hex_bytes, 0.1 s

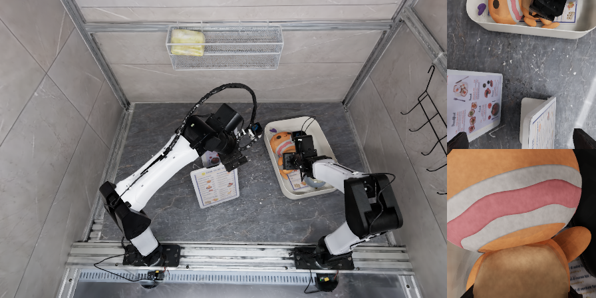R 275 876 482, -3 83 56, 100 0 6, 60. L 28 651 393, 39 86 31, 37 16 -91, 91. Camera 932, -2 85 52, 100 2 0

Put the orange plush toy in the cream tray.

7FC804800800800800CB1800800800800800800048
